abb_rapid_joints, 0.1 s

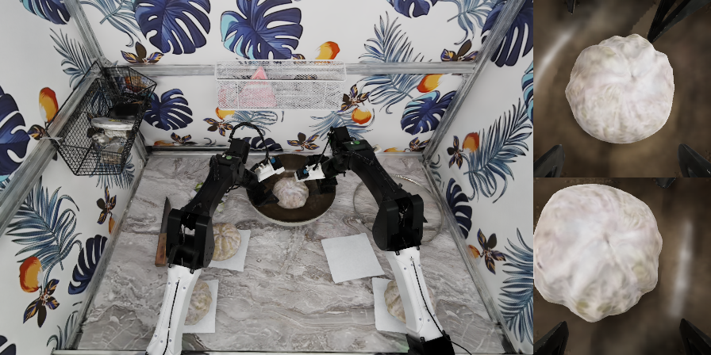R joints 11 149 144 -61 -28 -92, 562 -119 84, 26 53 -81, 89 19 41, 92. L joints -19 149 140 -55 37 48, 527 19 86, 15 -68 -72, -97 -24 3, 92. Camera -99 67 864, 66 -4 -75, -7 -100 -1
T_ROB_R: MoveAbsJ [10.9,149.1,144.3,-61.3,-28.3,-92.0], vmax, fine, tool0;
T_ROB_R: g_MoveTo 91.6;
T_ROB_L: MoveAbsJ [-19.2,148.7,139.9,-54.5,36.7,47.7], vmax, fine, tool0;
T_ROB_L: g_MoveTo 92.4;

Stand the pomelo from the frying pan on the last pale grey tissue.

T_ROB_R: MoveAbsJ [10.9,148.5,143.2,-60.9,-28.3,-91.9], vmax, fine, tool0;
T_ROB_R: g_MoveTo 93.0;
T_ROB_L: MoveAbsJ [-19.2,149.4,140.7,-55.2,36.6,47.9], vmax, fine, tool0;
T_ROB_L: g_MoveTo 93.0;
